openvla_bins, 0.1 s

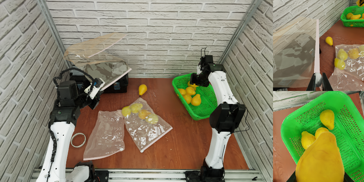R 386 -50 944, 3 23 97, 98 18 -7, 56. L -180 3 720, 47 -34 82, 72 68 -13, 10. Camera 895, 1 -63 -78

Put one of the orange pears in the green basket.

139 129 131 127 126 123 102 128 128 128 128 128 128 0
